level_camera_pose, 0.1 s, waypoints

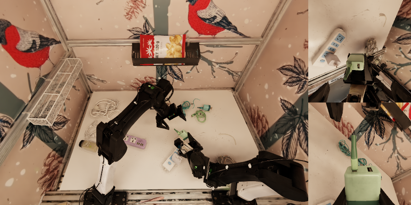R 158 724 376, -16 13 98, 72 -66 21, 41. L 101 640 406, 60 78 -19, 80 -58 15, 92. Camera 882, -1 77 64, 100 1 0
R540681344484513598572434521041 L525660352560578481580442515092

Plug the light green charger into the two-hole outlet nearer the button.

R539675345488508599578440514000 L526659351560578481580442515093
